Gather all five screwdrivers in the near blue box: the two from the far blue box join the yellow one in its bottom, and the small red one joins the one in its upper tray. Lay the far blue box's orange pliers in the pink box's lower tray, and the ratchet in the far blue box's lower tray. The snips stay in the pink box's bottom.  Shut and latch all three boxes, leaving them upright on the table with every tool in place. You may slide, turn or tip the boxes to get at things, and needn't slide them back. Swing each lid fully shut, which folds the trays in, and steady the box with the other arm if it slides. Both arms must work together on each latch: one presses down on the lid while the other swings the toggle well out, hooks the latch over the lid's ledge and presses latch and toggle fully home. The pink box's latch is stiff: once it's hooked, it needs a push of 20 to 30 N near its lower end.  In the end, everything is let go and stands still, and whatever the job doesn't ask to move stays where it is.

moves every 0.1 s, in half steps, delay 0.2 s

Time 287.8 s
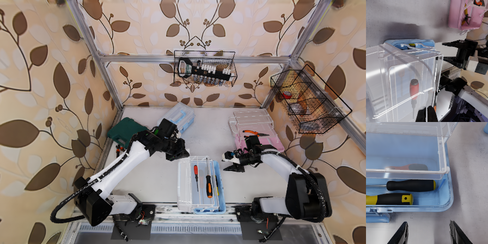C551 R556697331424565503500495600042 L507665329568573506573432509000

R501434466485502507489 L497506499
R486428471489502516488 L497506499
R471428470487502525488 L497506499
R474446473487502523494 L497506499
R458454474487502530493 L497506499
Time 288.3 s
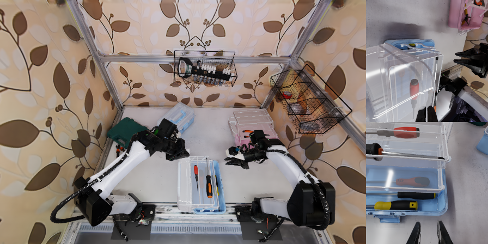C551 R555684329421561502498495600011 L507665329568573506573432509000

R442460479486504534493 L497506499
R422472481488504540500 L516506499498500507500
R416488488487506542500 L535506499497500511500
R413496497487508544500 L551506500497500516500
R411492511492510545500 L551510500495498516500
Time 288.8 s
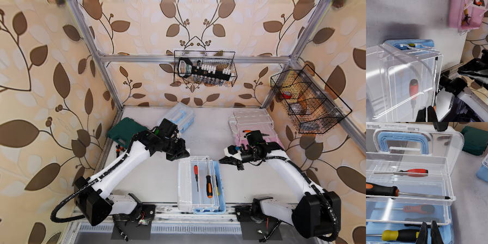C551 R546675325411546499497496600000 L508665329568573506573432509000

R437482521496510533500 L546514499496496518500
R465472528501512523500 L542518499496494518500
R487472530505512515500 L539520498496494518500
R498490520501510508500 L537522498493492517500
R518516509497508503500 L530522496494494513500
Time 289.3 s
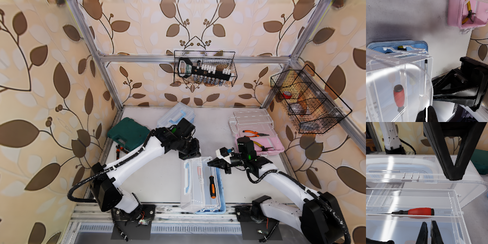C551 R531675323403525497497501600000 L523666330562579506578438505000

R536534507496506499500 L523520494493494511500
R546544504496506495500 L517520494494494508500
R549546501497504492500 L515520495494494506500
R544548494497502491500 L515522495494496506500
R544548492497502491500 L515524495492496507500
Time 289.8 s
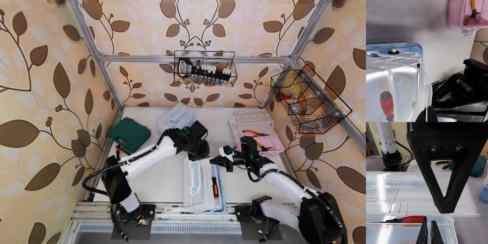C551 R534675325403522499499500600000 L531670330558581506581441506000

R546552493497500484500 L496496493494496506500
R549556494499500477500 L474466492494496506500
R546566493499500471500 L458442489491496505500
R544578486499500466500 L456424487492498503500
R541586484499500460500 L459420478501498502514
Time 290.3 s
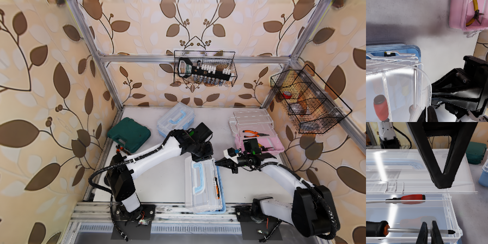C551 R543683326404529500500501600000 L534672330556583507582444507000

R541586489498500456500 L466420467509498501507
R541576491498502456500 L472430448521496506512
R540566493498502456500 L485428435534496506507
R542534494497504465500 L494426430544494505517
R545508496497504472500 L493430439548488505512
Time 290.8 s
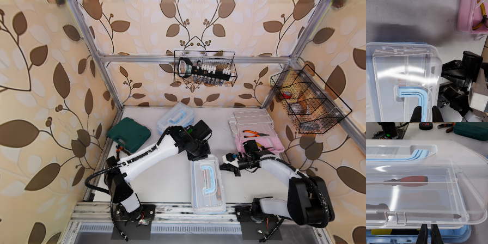C551 R548695325412547499498500600000 L528666327547587513587452507012

R552490472496504476529 L486442452546484506517
R558484441495502478529 L481452462544482505512
R552492428491500480519 L480456477534482501506
R550494416487498481534 L478462478529484499514
R550494410485498482534 L474470473527484499513
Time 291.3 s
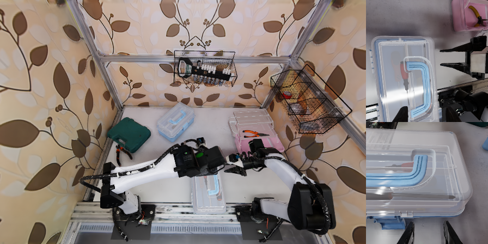C551 R556693324418557503501495600028 L530661312538584538592461494038

R550492410485498482518 L475474470525486498507
R535498427487496485500 L472488459525488500514
R518506446485494488500 L469496458526488502514
R510512461484496490500 L466502454526488502521
R509512470487498492500 L470498461523488501515
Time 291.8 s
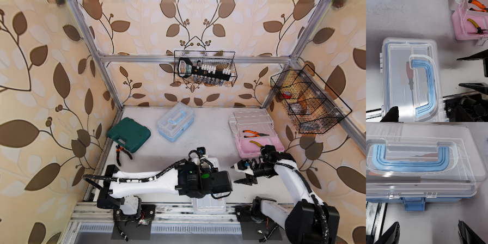C551 R563689314421562504501495600062 L528660305531577555594468492061

R509510476487500494500 L472500473521486499508
R510510478487500494500 L477498489513488500500
R506510481490500495500 L478500490511490501514
R504508486492500496500 L479496488509492501514
R501506491 L480498485507494502507
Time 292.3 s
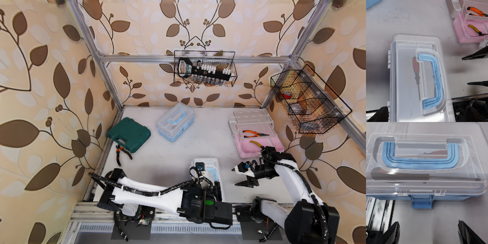C551 R564690311423564500499498600062 L525663297527569567595471491082

R500504494 L482500483505496503500
R499504496 L481500487505496503500
R499502498 L481500487505496503500
L480502485506496504500
L482500491504496505500
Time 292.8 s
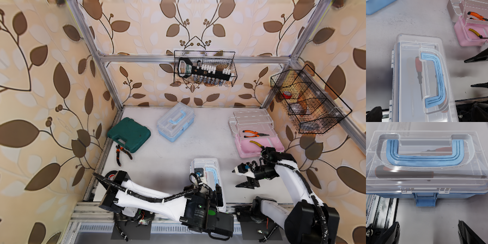C551 R564690310424565499499500600062 L524664294525565572596472492092

L482496497
L484492501
L485490501
L487490500
L487490500
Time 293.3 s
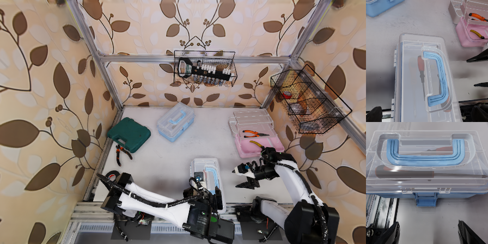C551 R565690310424565499499501600062 L523665292523563574596473492092

L489490499
L493490498
L497490497
L499490496496500495500
L501492496496500495500
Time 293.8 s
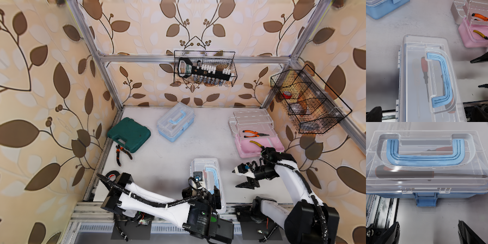C551 R565690310424565499499501600062 L522665293521563575597476492092

L499496498
hold
hold
hold
hold
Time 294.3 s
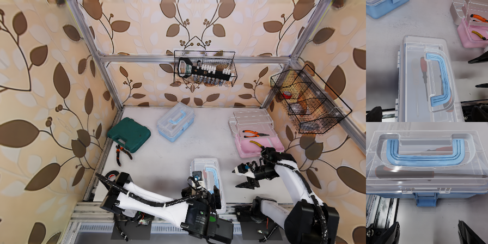C551 R565690310424565499499501600062 L522664292522563574596474493092

hold
L504528511486500503500
L506552523472502505500
L507576534461502509500
L509588535456504513500
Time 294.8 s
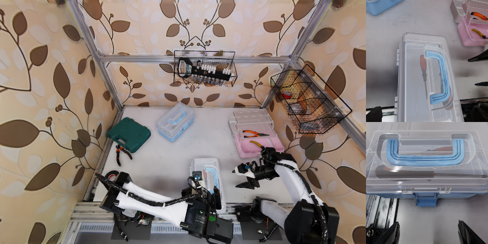C551 R565690310424565499499501600062 L522665293523566572596474494092

L517590526455508511500
L519588519457510510500
L518566509468512506500
L518558504480510504500
L518554503489510504500
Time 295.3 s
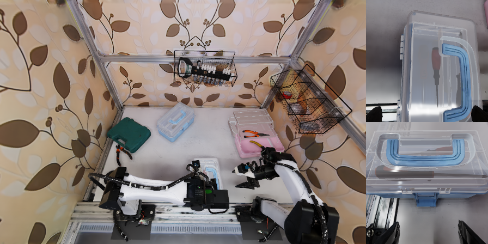C551 R565690310424565499499501600062 L521679301516583554598479503092

L513554508493506504500
L511552513495504504500
L508548512
L508546510
L507538508
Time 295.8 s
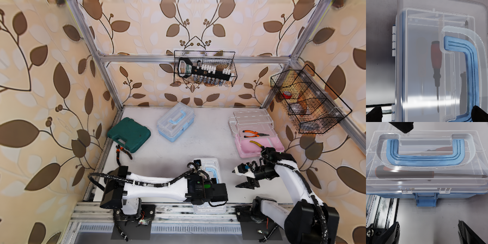C551 R565690310424565499499501600062 L523685302518586547598479501092

L506536511
L504538511
L500542513500500506500
L499540511500500506500
L501534508500500506500
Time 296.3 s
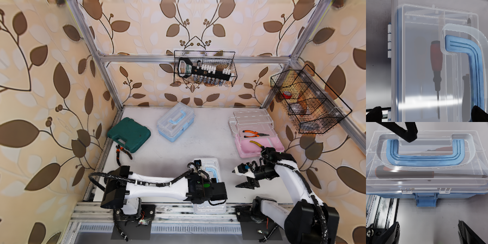C551 R565690310424565499499501600062 L524688303519587546598478501092

L501530508
L500528506500502506471
L498526507500502506471
L497528505501500508485
L497526505500500506489
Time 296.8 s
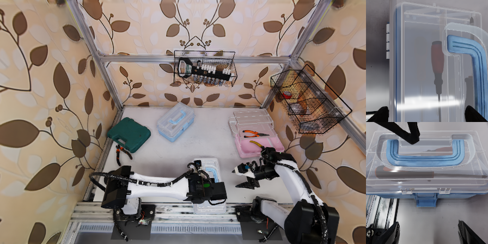C551 R564690310424565499499501600062 L524689304519587546598478501077

L497526505500500506489
L497526505500500506489
L497526505500500506490
L497526505500500506490
L497526505500500506490
L497526505500500506490
L497526505500500506490
L497526505500500506490
L497526505500500506490
L497526505500500506490
L497526505500500506490
L497526505500500506490
L497522505500500506514
L497518505500500506509
L497518505500500506505
L499508503
